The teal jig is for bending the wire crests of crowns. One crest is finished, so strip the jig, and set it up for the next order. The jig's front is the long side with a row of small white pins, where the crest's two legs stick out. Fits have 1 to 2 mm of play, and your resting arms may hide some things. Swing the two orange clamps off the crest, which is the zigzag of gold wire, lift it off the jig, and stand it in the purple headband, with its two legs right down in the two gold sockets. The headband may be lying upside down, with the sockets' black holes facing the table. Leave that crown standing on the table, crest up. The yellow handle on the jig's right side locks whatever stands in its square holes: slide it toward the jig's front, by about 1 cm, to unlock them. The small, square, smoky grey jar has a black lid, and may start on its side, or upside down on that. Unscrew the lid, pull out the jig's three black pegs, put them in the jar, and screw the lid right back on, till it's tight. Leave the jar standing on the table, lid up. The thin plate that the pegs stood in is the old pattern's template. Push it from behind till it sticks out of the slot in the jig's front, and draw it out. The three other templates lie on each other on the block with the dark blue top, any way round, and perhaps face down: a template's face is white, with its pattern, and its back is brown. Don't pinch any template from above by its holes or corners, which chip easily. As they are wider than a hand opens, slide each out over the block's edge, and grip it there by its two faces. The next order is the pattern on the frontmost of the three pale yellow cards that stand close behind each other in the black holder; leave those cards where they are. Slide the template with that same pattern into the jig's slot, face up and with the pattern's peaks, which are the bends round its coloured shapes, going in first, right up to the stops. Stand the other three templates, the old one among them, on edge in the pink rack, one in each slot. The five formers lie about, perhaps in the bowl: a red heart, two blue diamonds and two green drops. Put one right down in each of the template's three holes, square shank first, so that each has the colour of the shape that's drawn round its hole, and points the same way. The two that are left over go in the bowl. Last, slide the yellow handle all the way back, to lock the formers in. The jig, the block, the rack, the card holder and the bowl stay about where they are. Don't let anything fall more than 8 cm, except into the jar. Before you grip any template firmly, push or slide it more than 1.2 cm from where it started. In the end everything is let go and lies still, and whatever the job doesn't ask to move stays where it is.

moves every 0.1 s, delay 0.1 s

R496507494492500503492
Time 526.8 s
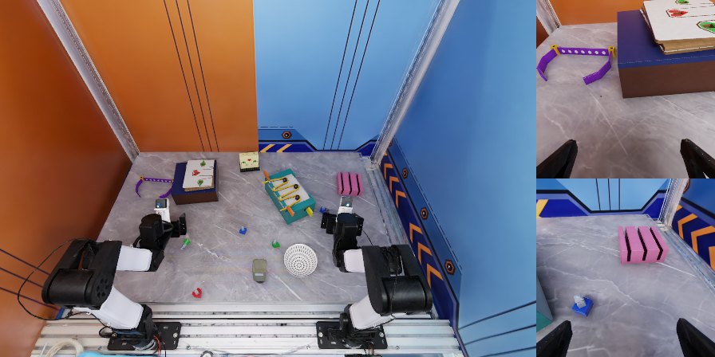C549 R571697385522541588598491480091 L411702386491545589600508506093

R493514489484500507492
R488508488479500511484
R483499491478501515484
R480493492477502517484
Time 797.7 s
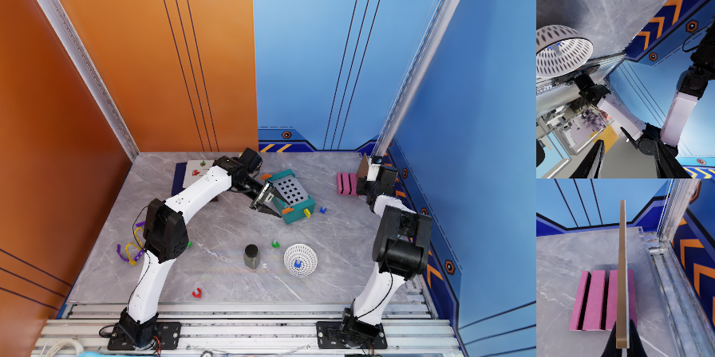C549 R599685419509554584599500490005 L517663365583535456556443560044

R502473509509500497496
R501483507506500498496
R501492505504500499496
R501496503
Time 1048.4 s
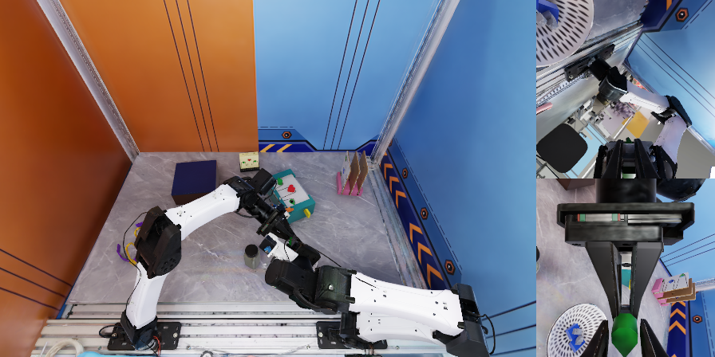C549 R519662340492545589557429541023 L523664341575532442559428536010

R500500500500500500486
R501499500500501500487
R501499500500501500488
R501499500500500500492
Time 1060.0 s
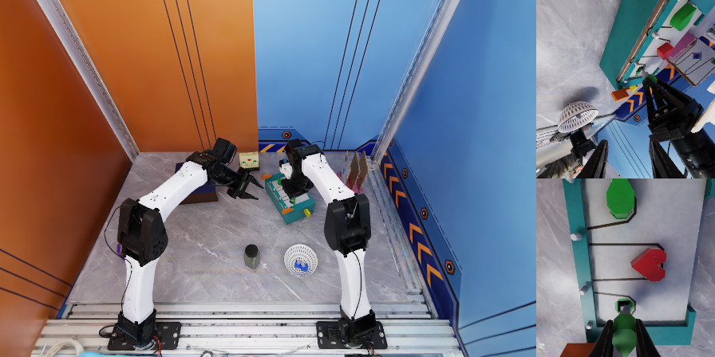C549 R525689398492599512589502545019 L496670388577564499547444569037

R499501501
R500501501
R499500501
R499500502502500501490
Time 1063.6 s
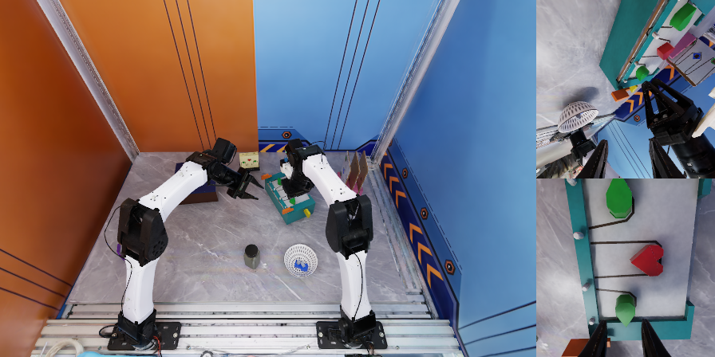C549 R526687396493599514591501541030 L496670388577564499547445569037

R521480470506512501500
R516484482506509501500
R513491490505507501500
R510497495504506501500
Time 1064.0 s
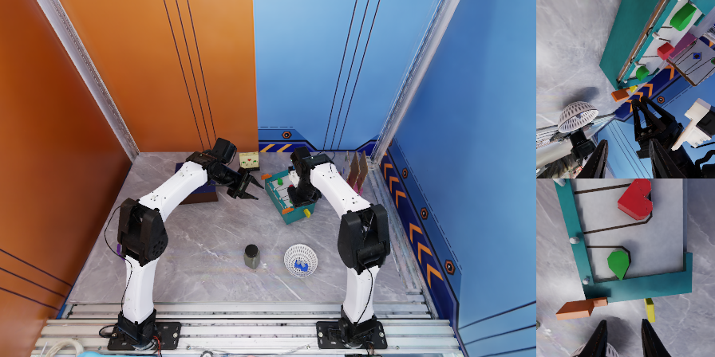C549 R531686386494599516594500533030 L496670388577564499547445569037

R511500491503505500500
R509495493503505500500
R507489498505504501500
R506488501505503501492
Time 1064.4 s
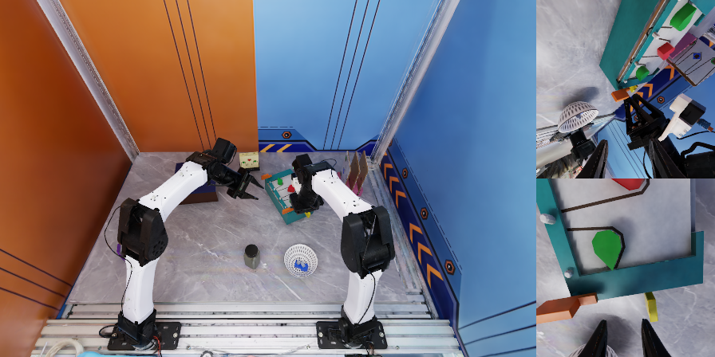C549 R533691382496599514596500529029 L496670388577564499547445569037

R505490501504502501492
R505492501503502501484
R505493500503502501486
R506494500503502501488
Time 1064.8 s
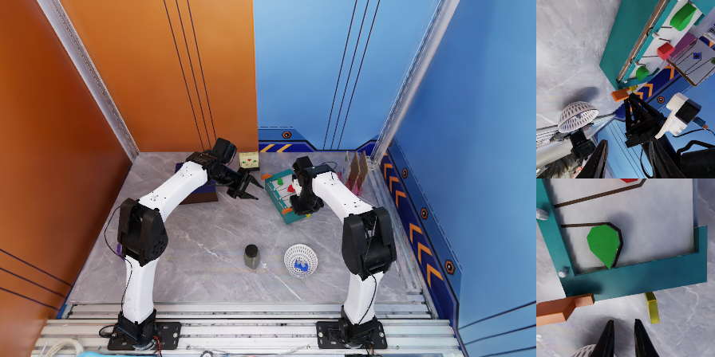C549 R533693381496599514596500529011 L496670388577564499547445569037

R505492500503502501492
R505488502503502501495
R504485503504501501500
R504485503504501501500
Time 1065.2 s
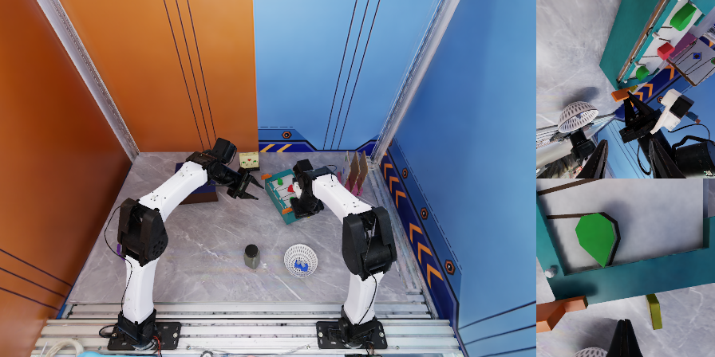C549 R534695381496599513596500529000 L496670388577564499547445569037

R504485503503501501500
R504484502503501501500
R504484502503501501500
R503485502
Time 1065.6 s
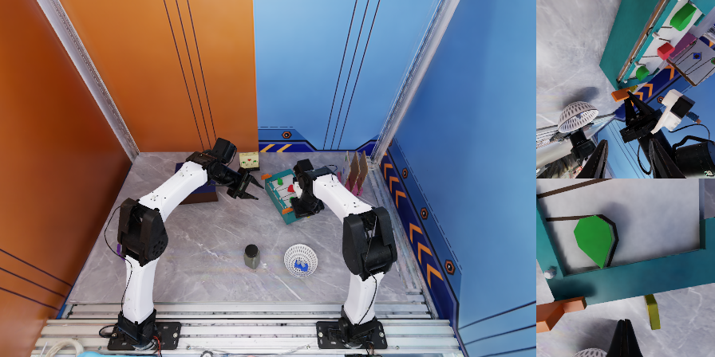C549 R535693381496599515596500528000 L496670388577564499547445569037

R501489501
R500493501
R499497501
R499498501
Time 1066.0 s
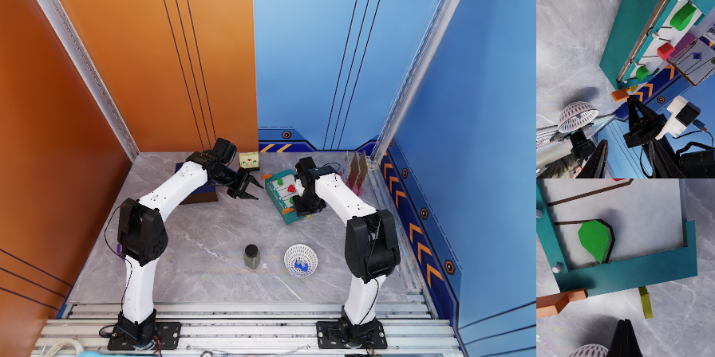C549 R535691381495599516596500527000 L496670388577564499547445569037

hold
hold
hold
hold
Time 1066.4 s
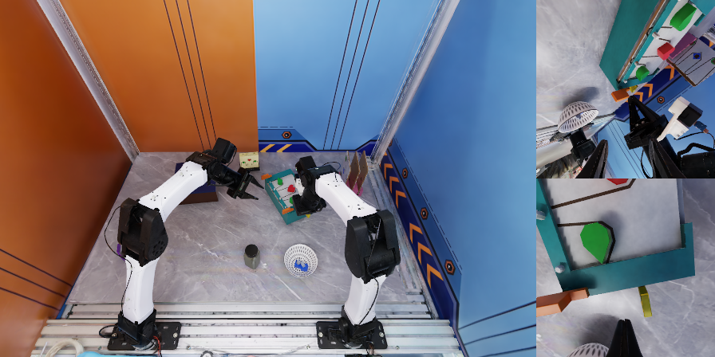C549 R535690381495599516596500527000 L496670388577564499547445569037

hold
R500507502
R500511503501500500500
R500515504
R500517503
R501518500
R502519498
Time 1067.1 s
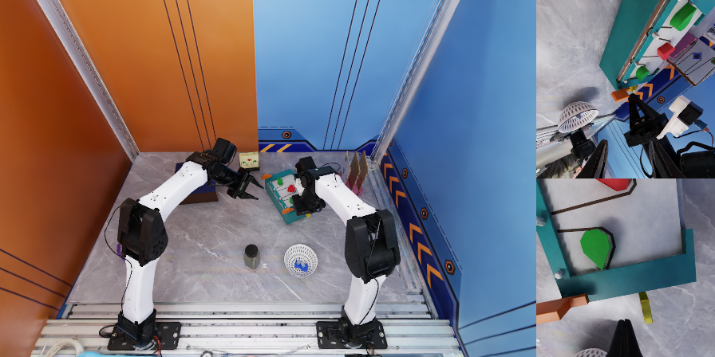C549 R535692383495598518596500528000 L496670388577564499547445569037

R503520497
R503520496497500499500
R502517498
R502514499
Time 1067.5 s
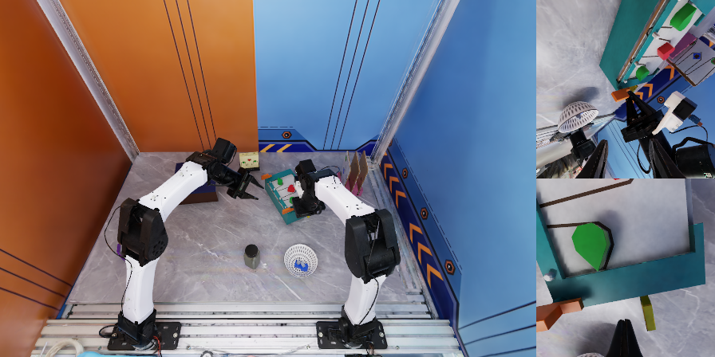C549 R535694382495598518596500527000 L496670388577564499547445569037

R502515498
R503515497
R503515497
R503515497
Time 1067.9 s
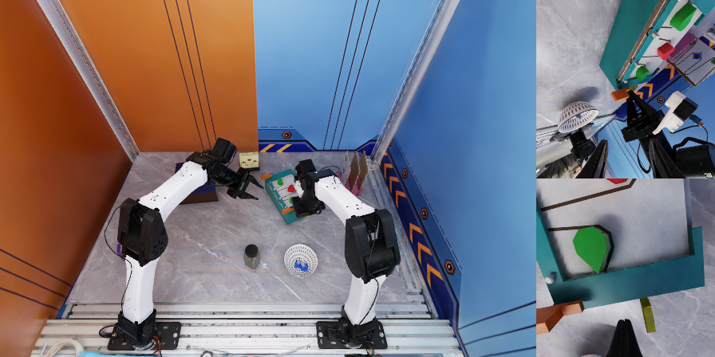C549 R535694382495598518596500527000 L496670388577564499547445569037

R502514497
R502512497
R501510499
R501506499
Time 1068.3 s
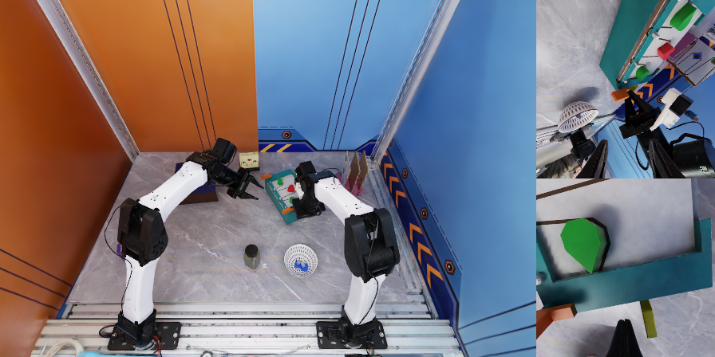C549 R535697382495599516596500527000 L496670388577564499547445569037

R500503500
hold
R503500501
R505500501
R507500503
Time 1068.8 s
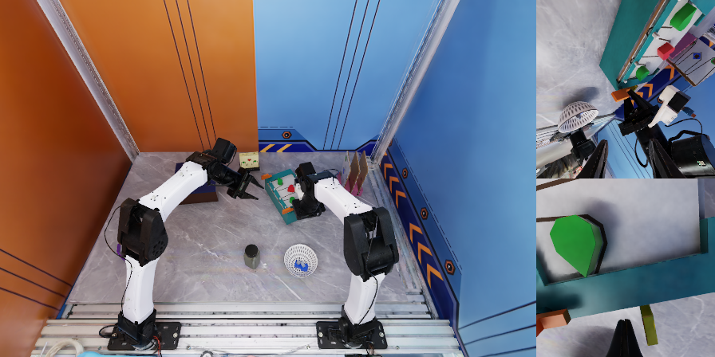C549 R536698382496599516596500527000 L496670388577564499547445569037

R508500503
R505500502
R505499503
R507499504
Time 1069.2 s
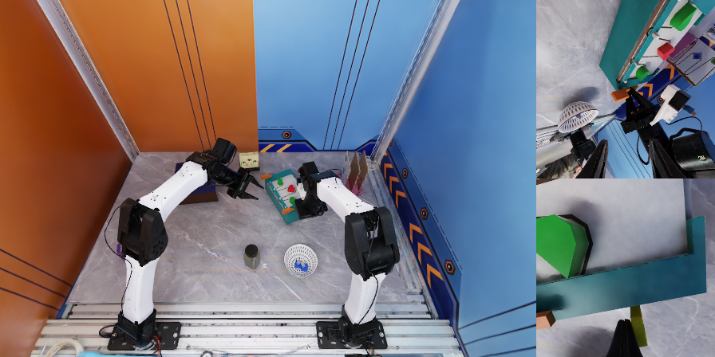C549 R538698382495599516596500528000 L496670388577564499547445569037

R507499505
R506499504
R503499503
R502498503
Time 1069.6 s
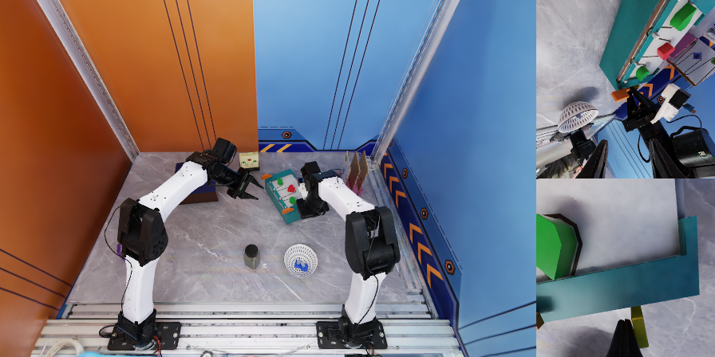C549 R539698383495599515596500528000 L496670388577564499547445569037

R502498503
R502498503
R502498503
R501497503
R501497503
R501497503
R501497503
R501498502
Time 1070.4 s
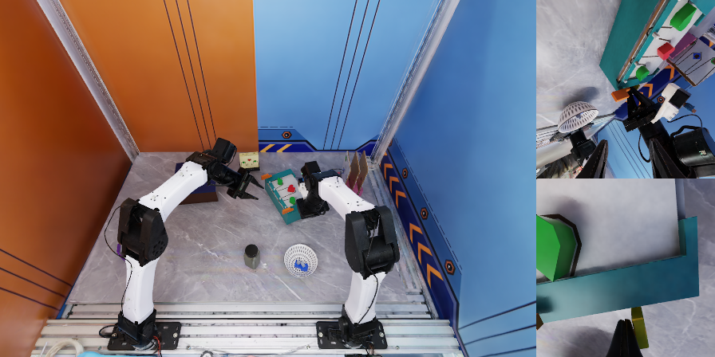C549 R539698383495599515596501528000 L496670388577564499547445569037

R502498502
R502499501
R501499501
R501499501
R501499501
R501499501
R501499501
R501499501
R501499501
R501499501
R498491495499500498500
R495482488497500497500
R498472487498499498540
R499467485498497499540
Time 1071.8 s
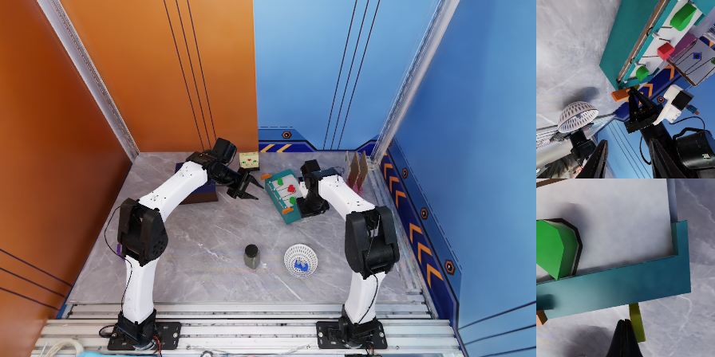C549 R539695383496599515596499528014 L496670388577564499547445569037

R509466481499498500540
R519467477499499500522
R516472475499499502514
R511477476498498503500
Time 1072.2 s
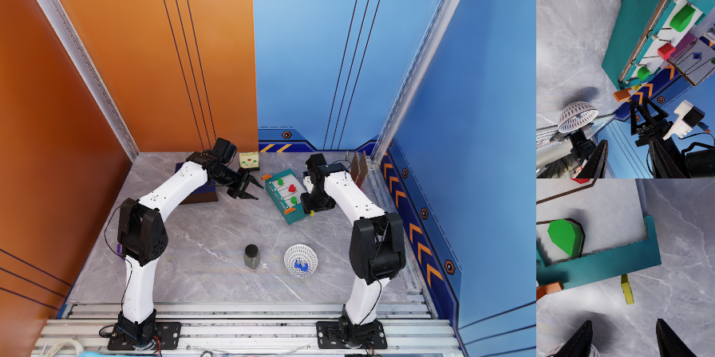C549 R545685382499598519597496525059 L496670388577564499547445569037

R502488479497497503500
R495497481495497503500
R491501483495496503500
R490502484495496503500
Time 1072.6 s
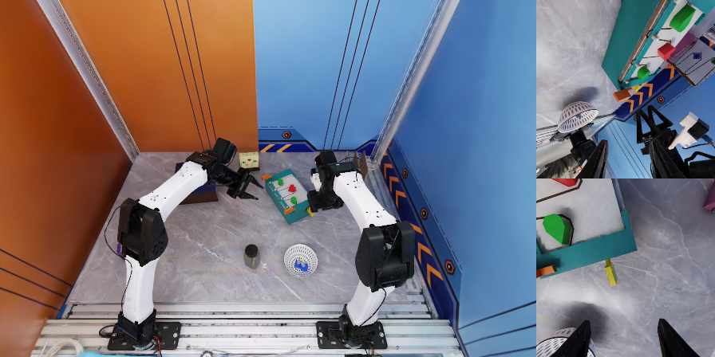C549 R548682380499598520597496524060 L496670388577564499547445569037

R490502484495496503500
R490502485495496503500
R491501487496497503500
R492500490497498503500
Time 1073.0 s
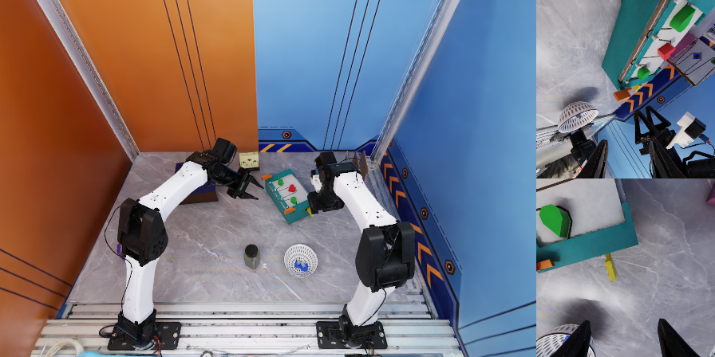C549 R548682378499598518597496525060 L496670388577564499547445569037

R493500494498498503500
R495500497
R497501499
R499501500
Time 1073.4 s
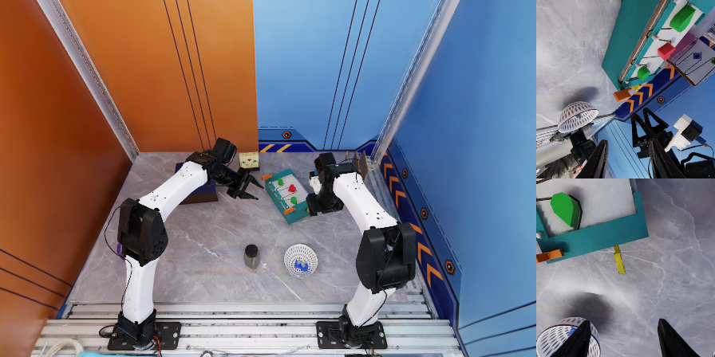C549 R547682376497599516596499527060 L496670388577564499547445569037

hold
hold
hold
hold
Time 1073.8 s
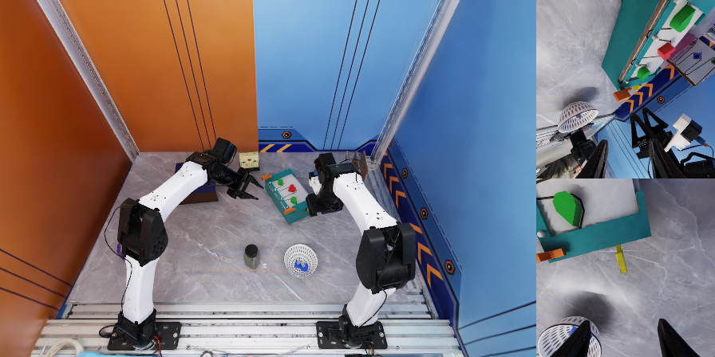C549 R546682376496599516596499527060 L496670388577564499547445569037

hold
hold
hold
hold
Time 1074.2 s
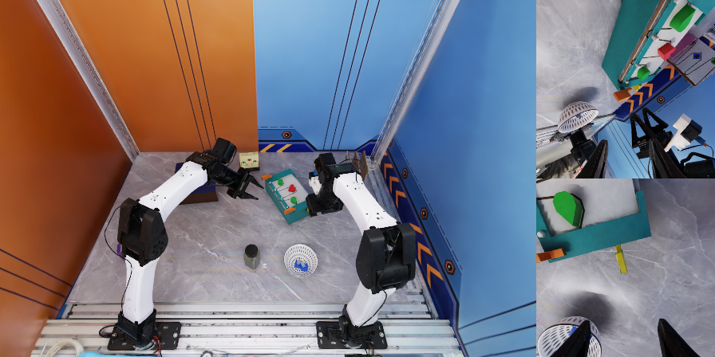C549 R546682376496599516596499527060 L496670388577564499547445569037

hold
hold
hold
hold
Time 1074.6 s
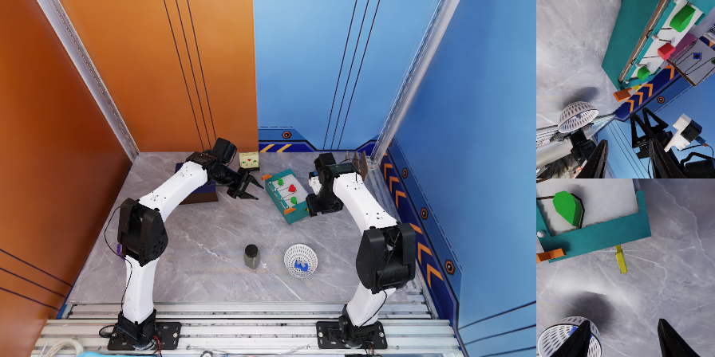C549 R546682376496599516596499527060 L496670388577564499547445569037

hold
hold
hold
hold
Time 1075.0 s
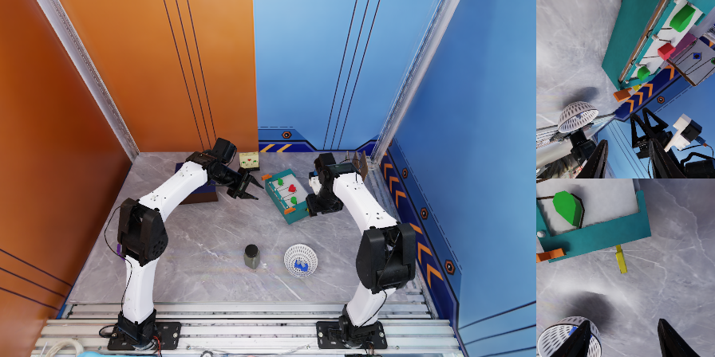C549 R546682376496599516596499527060 L496670388577564499547445569037

done
